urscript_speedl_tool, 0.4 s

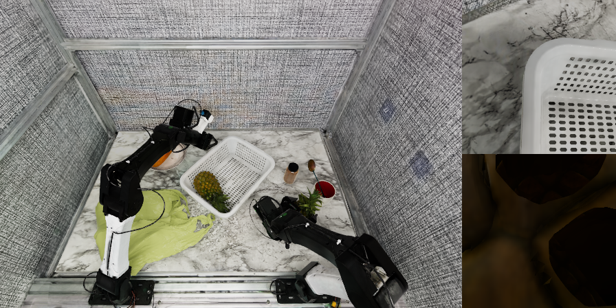R 267 761 372, 71 38 59, -65 4 76, 84. L -91 697 654, 58 67 47, 75 -22 -62, 55. Camera 868, 0 77 64, 100 0 0

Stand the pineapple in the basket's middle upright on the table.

speedl(in_tool([0.021, 0.000, 0.008, 0.00, -0.02, 0.00]), a=5) # right
rq_move(138) # right
speedl(in_tool([0.000, 0.000, 0.000, 0.00, 0.00, 0.00]), a=5) # left
rq_move(105) # left
